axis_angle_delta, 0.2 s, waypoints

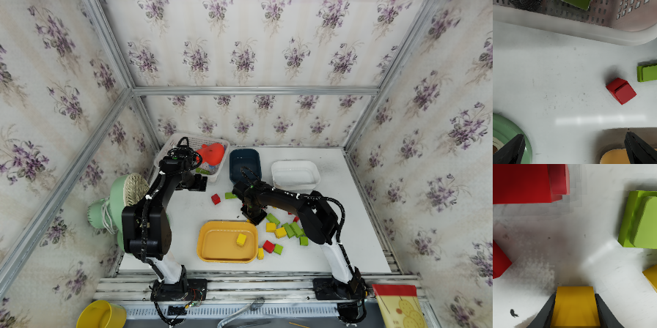R 272 20 16, -1 0 -100, -69 -72 0, 31. L 369 287 141, 26 -1 -97, -5 -100 0, 89. Camera -123 64 889, 64 -1 -77, -1 -100 1

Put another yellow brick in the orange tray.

right position: 0.1 0.0 0.8; gripper: 0.0
left position: 0.0 0.0 0.0; rotation: 0.74 0.58 -0.34 0.1
